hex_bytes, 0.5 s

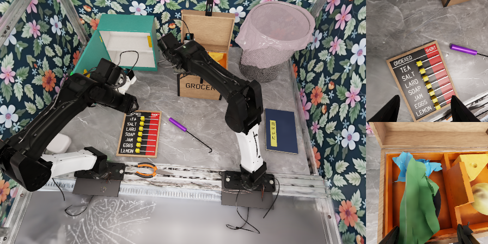R 34 676 606, 23 76 61, 97 -12 -21, 66. L -203 687 426, 29 91 31, 89 -14 -44, 62. Camera 878, 0 89 46, 100 0 0

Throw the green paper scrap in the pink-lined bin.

7E47EC9307FF80F8034C28068017FE7FF807801580
